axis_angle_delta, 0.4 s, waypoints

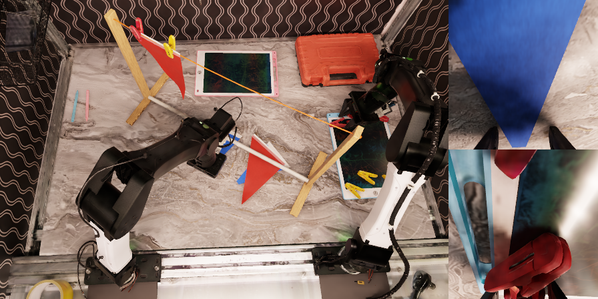R 409 -363 21, -6 34 -94, -99 -17 0, 42. L 275 74 13, 1 -1 -100, -51 -86 1, 46. Camera -7 29 866, 37 -1 -93, -4 -100 -1

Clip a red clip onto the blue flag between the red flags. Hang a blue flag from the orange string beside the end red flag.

right position: -0.1 0.0 0.0; rotation: -1.00 0.07 0.00 0.4; gripper: 0.2
left position: 0.4 0.3 -0.1; rotation: 0.42 -0.27 0.87 0.5; gripper: 0.8
